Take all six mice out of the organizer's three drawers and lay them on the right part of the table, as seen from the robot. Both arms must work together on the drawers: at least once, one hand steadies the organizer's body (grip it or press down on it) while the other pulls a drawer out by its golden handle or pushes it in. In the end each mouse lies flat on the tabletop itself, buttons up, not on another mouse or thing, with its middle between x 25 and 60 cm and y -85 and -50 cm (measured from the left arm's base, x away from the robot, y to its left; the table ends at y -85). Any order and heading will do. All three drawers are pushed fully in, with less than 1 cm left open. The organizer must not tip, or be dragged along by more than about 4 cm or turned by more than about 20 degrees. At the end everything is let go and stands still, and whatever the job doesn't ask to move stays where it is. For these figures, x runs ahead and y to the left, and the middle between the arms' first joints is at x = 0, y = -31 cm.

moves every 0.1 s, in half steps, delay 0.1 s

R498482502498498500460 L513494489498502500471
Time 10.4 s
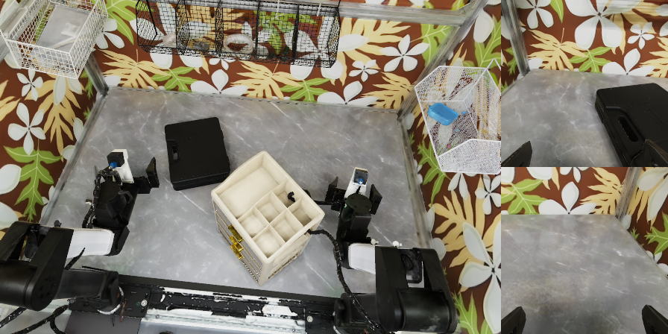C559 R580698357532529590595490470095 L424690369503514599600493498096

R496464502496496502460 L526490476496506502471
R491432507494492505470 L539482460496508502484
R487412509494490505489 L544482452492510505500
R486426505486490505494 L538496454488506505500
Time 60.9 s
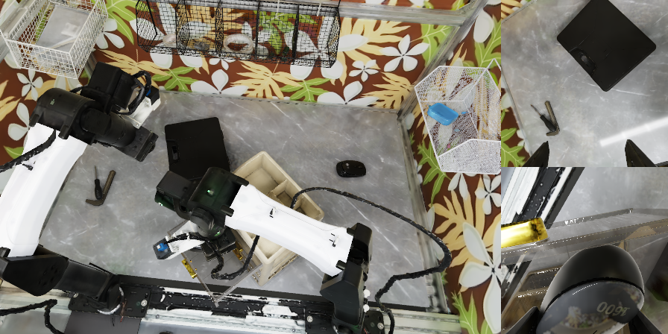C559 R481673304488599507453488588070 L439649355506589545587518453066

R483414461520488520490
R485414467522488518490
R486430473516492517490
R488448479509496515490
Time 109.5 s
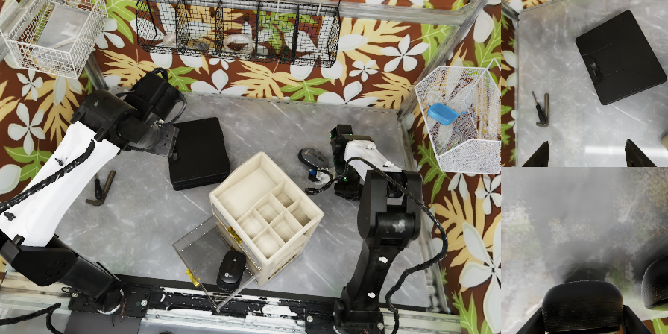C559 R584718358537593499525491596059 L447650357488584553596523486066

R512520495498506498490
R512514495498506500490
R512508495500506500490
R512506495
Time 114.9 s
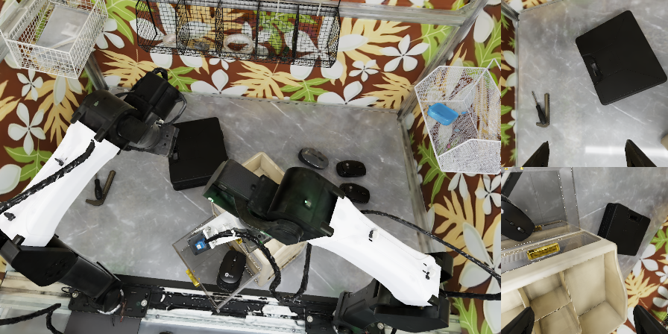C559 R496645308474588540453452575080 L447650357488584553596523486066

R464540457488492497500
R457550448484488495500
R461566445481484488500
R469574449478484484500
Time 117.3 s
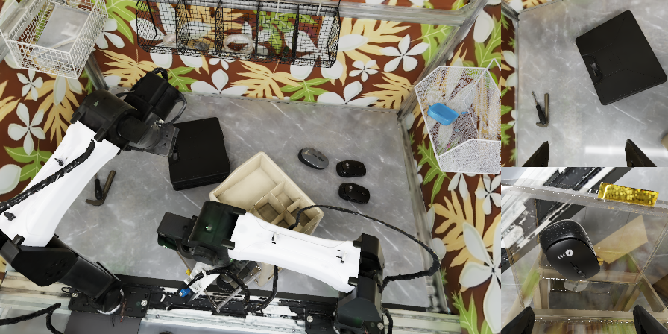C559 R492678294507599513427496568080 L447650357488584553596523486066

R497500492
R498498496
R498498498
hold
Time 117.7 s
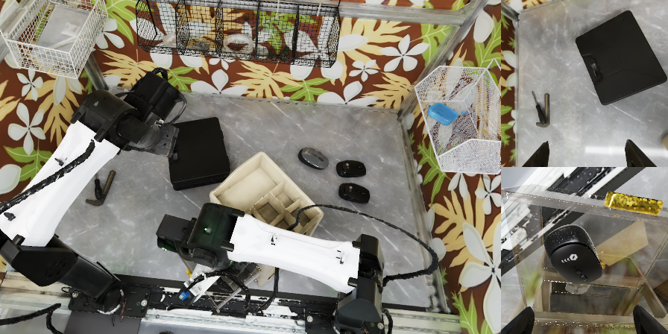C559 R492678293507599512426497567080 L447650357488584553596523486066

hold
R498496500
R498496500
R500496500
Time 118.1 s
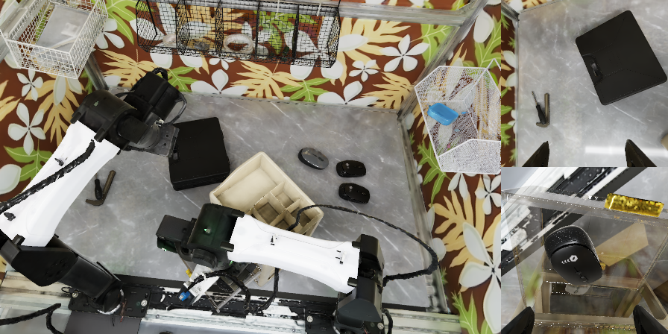C559 R492679293506599512426497567080 L447650357488584553596523486066

R500496502
R500496502
R502496502
R502496500
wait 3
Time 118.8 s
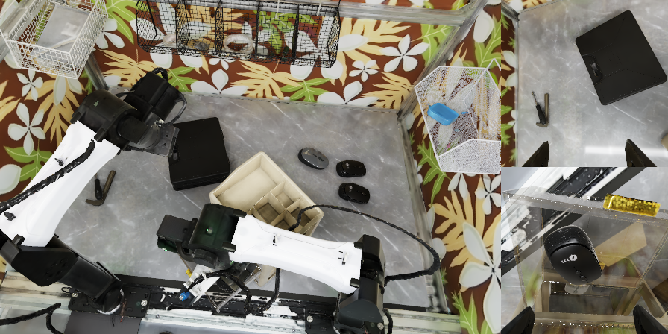C559 R492678293505599512426496567080 L447650357488584553596523486066

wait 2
R500506500500500496500
R500512500497502494500
R500518500497502492500
R500524498497502490500
R500530498497504488500
R498534498495504486500
R498536498495504486500
R498534498495504488500
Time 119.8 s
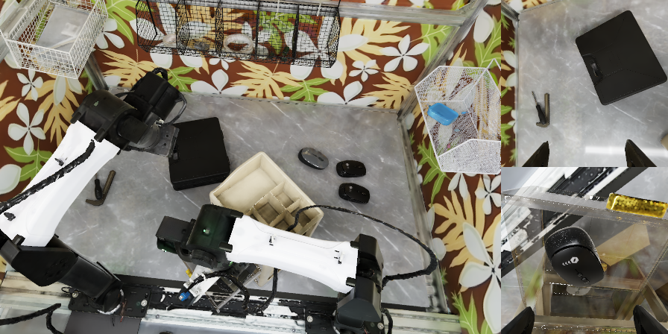C559 R492680293508599511426498568080 L447650357488584553596523486066

R500534498495504488500
R500534498493504491500
R498536500493504491500
R498536500493504491500
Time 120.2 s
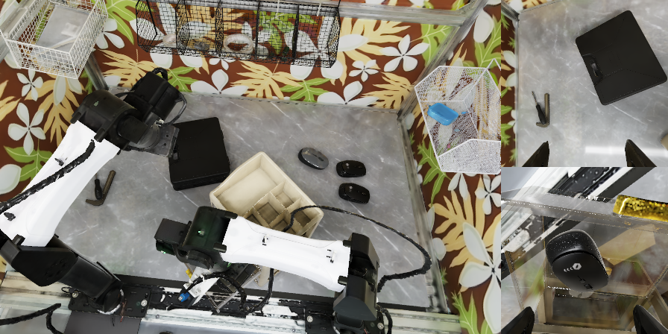C559 R492683292511599510427502568080 L447650357488584553596523486066

R498536500493502491500
R498536500493502491500
R498532502495504490500
R498530502495504492500
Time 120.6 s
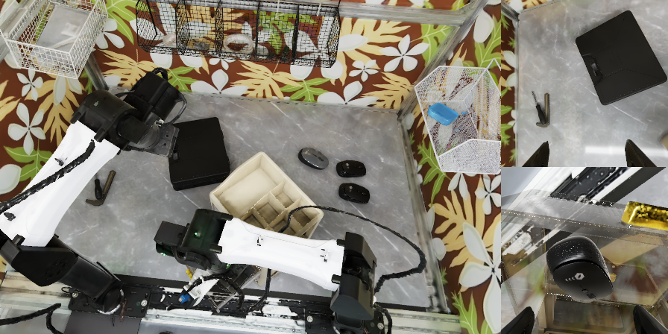C559 R492686291513599508427505568080 L447650357488584553596523486066

R500532504493504493500
R504534504493502493500
R503536506493502493500
R502536504493502493500
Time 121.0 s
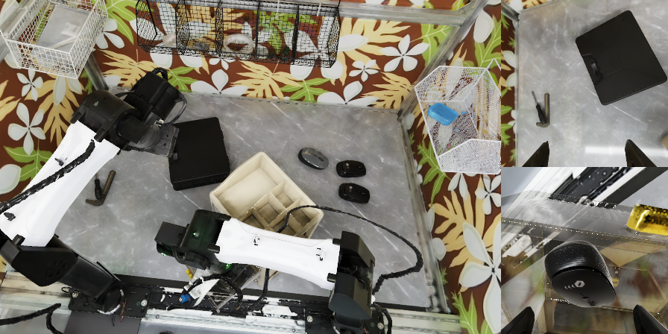C559 R493688291515599506428506569080 L447650357488584553596523486066

R500534504493502493500
R500534504491500493500
R503534506492500495500
R505534506492500495500
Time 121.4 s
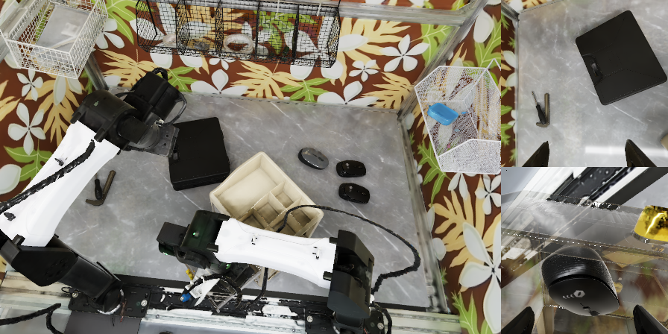C559 R493691292516599504428508569080 L447650357488584553596523486066

R504534504492500495500
R502532504492498497500
R504530502492498497500
R504524502492498495500
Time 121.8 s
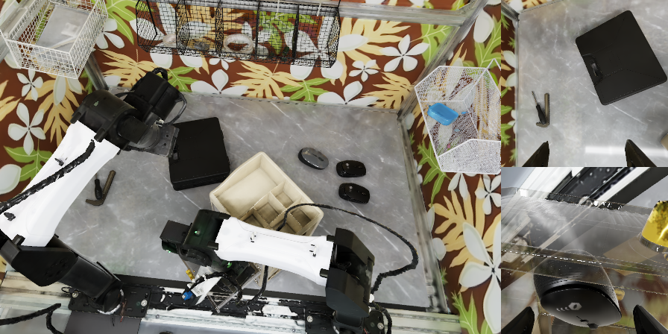C559 R493694292515599503428509569080 L447650357488584553596523486066

R504518500493498495500
R504514498493498495500
R504514498495498494500
R504514498495498494500
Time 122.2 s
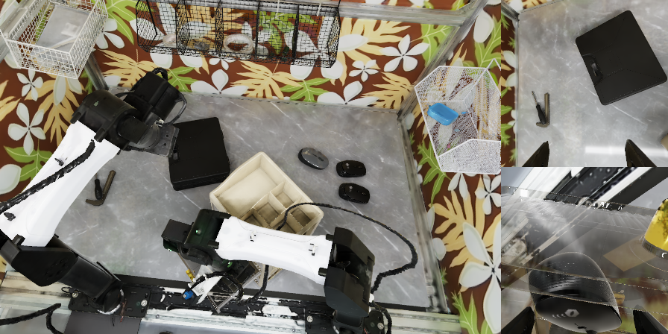C559 R493695293515599502428510569080 L447650357488584553596523486066

R506514497495500494500
R506512499495500494500
R506512499495500494500
R506508497497500494500
R506502497
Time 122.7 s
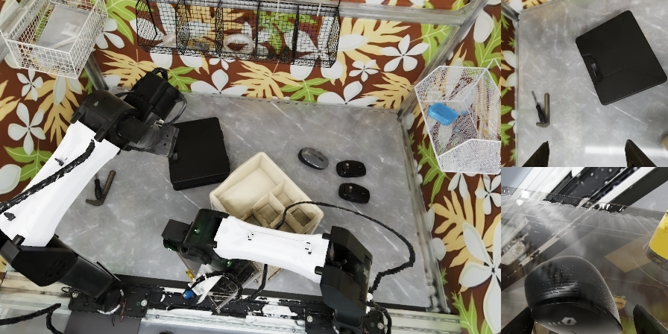C559 R493697293516599500428512568080 L447650357488584553596523486066

R504498498
R504498498
R504498498
R504498498
R504498500
R504498500
R504498500
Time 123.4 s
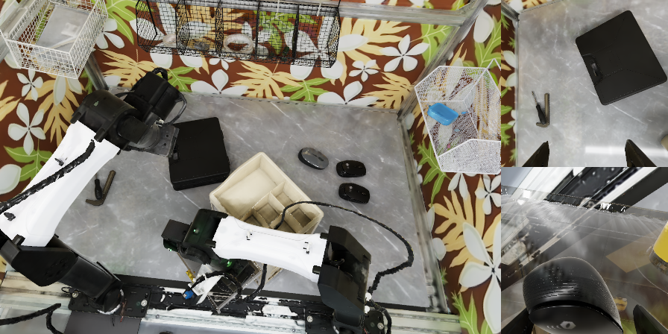C559 R494697293517599500428512568080 L447650357488584553596523486066

hold
hold
hold
hold
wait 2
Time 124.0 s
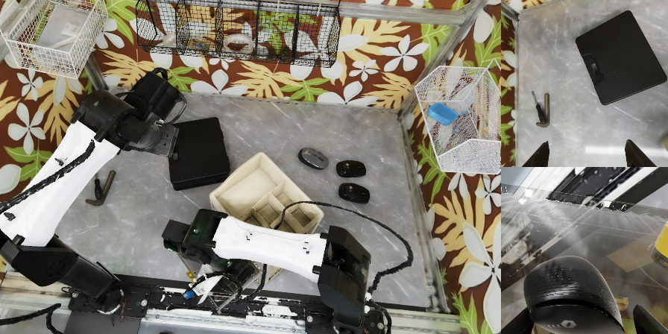C559 R494697292518598500428513569080 L447650357488584553596523486066

hold
R498498502500500502460
R500498502500500500460
R496498502500500502460
R492500503500498504460
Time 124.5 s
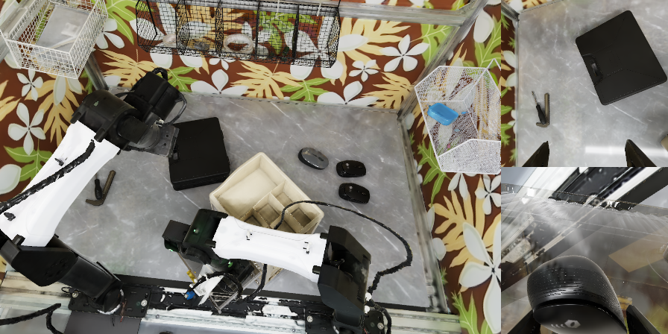C559 R495697292519598499429515569069 L447650357488584553596523486066

R492500503502498504460
R492500503
R492500503
R484484503
R474468500
R466446497503500506490
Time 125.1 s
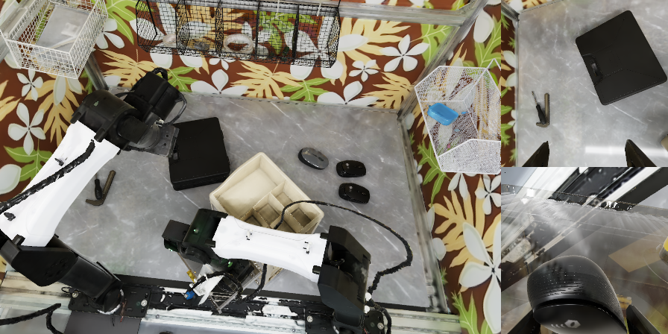C559 R494696292518598499429514569069 L447650357488584553596523486066

R469436489503500506490
R488436479503500508490
R504442476503502510490
R516446475503502512490
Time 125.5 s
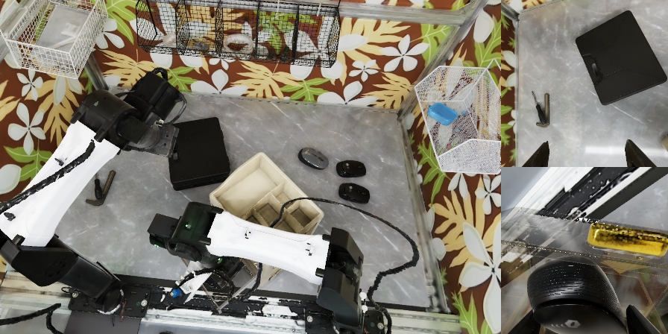C559 R488687292512599502427508568069 L447650357488584553596523486066

R516434476506502520490
R512444481506502518490
R509462487503502512490
R505484492503502506490
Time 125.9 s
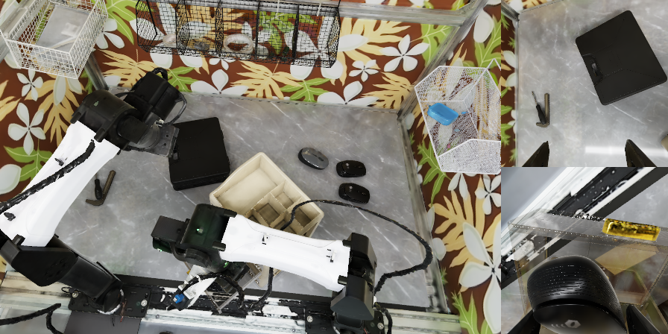C559 R490680289506600504426502568069 L447650357488584553596523486066

R500492496
R500492496
R500492496
R500492496
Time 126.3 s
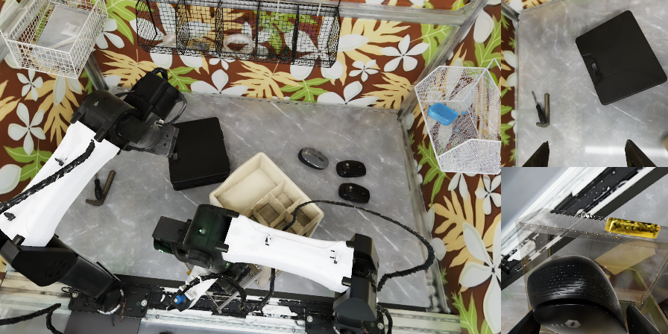C559 R490680289506600504427502568068 L447650357488584553596523486066

R500492498
R500494500
hold
hold
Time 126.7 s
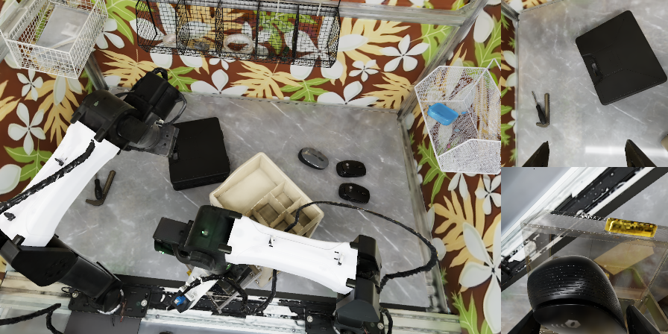C559 R490678288504600504427500568068 L447650357488584553596523486066

hold
hold
hold
hold
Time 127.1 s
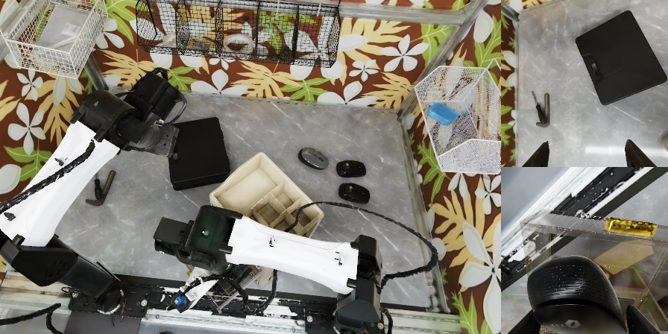C559 R490678288504600505427500568068 L447650357488584553596523486066

hold
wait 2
R490482497501506510490
R477460492504512520490
R465434493507518532490
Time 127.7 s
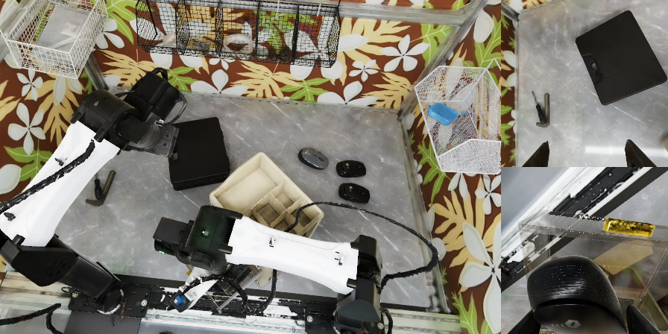C559 R490678288503600505428499569068 L447650357488584553596523486066

R457408494510522541490
R468424499509518535490
R475424508511520535490
R479422516513522535490
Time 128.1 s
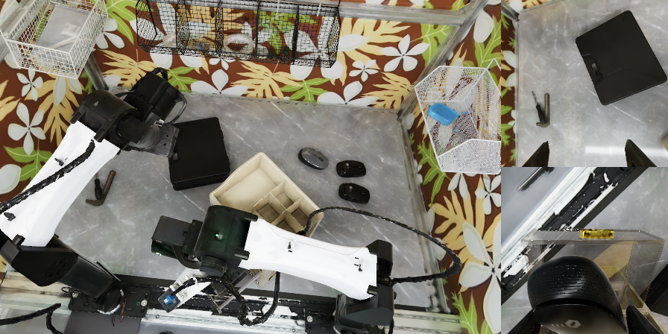C559 R485668287488599509434486574068 L447650357488584553596523486066

R479436516511518529490
R488426527513520531490
R499422538515522533490
R500426540515520531490
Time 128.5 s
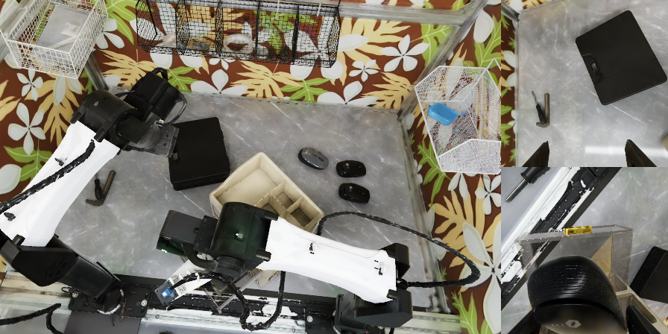C559 R484660288478596515443475578068 L447650357488584553596523486066

R513426553515522529490
R522430566514522527490
R531432576514522525490
R519448557512516521490
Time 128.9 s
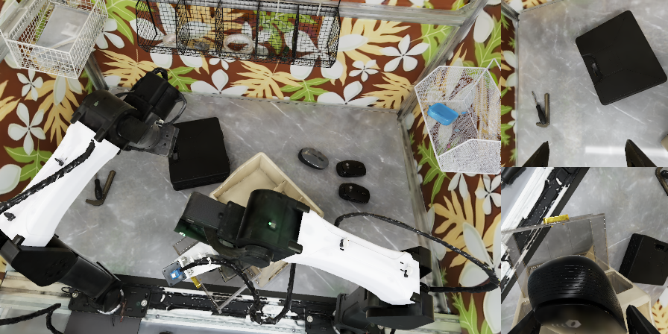C559 R488651295470593523454465582068 L447650357488584553596523486066

R521450554512512519490
R527454558511510515490
R536450571512512517490
R525456554509508515490
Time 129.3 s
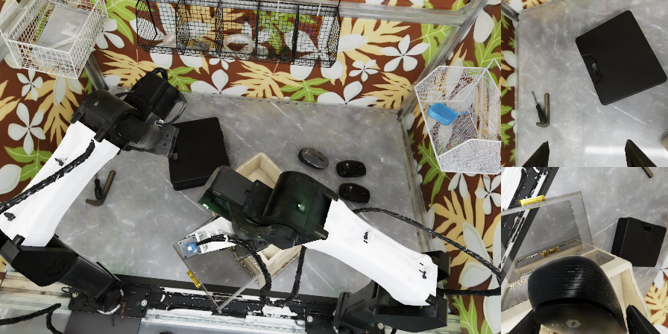C559 R494646304468590530464460584068 L447650357488584553596523486066

R529458550509506515490
R531460551509504513490
R542460565509508513490
R529464550509506513490
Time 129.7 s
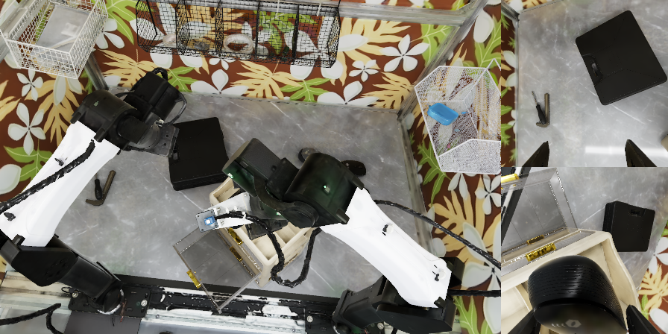C559 R501643313468588535472456585068 L447650357488584553596523486066

R528466546509504511490
R532468549507504511490
R546468564507508511490
R532472549507506511490
